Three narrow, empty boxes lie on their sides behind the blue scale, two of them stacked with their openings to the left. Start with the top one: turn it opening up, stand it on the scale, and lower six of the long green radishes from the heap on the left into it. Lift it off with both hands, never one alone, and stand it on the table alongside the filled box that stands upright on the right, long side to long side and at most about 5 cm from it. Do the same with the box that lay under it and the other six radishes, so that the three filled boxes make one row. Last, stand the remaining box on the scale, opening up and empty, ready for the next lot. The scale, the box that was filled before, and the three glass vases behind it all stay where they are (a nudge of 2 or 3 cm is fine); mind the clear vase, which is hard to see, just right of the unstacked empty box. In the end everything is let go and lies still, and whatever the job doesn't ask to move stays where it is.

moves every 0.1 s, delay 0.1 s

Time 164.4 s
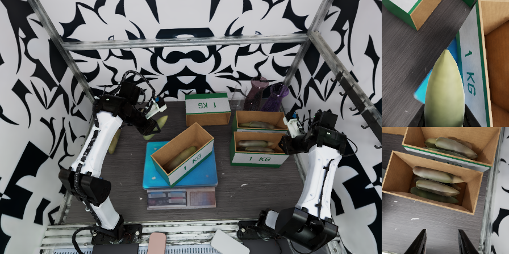C555 R593673351490587549598500520036 L468667368547585523560488421037

L565486448493500499490
L558495455493501502490
L539495472497499501490
L527495486499498501490
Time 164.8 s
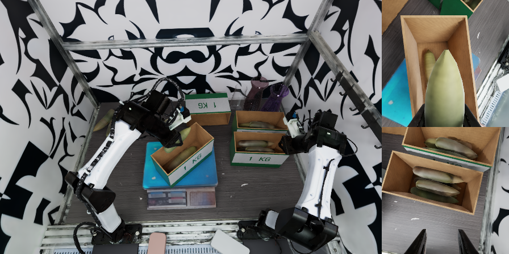C555 R593673351490587549598500520036 L491665350548587512555481418037

L513493497501497499490
L506490503502497498490
L503488503503498497490
L503487503504499497490
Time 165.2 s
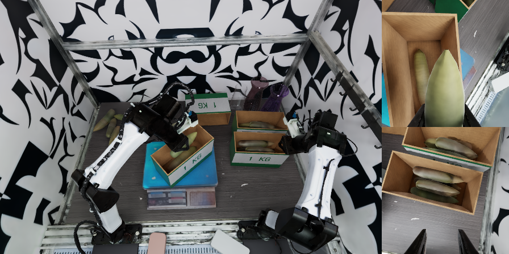C555 R593673351490587549598500520036 L495667348545589510557480420037

L503487502504500497490
L503487502504500497490
L503488502503501497490
L503492501502501498490
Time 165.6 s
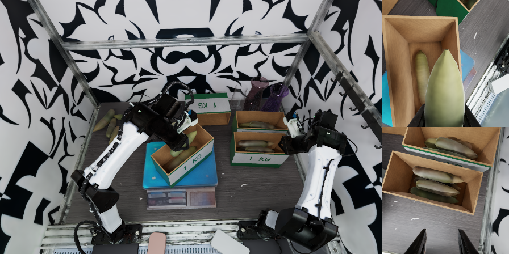C555 R593673351490587549598500520036 L495665349546588512558481421037

L502496500
hold
hold
hold
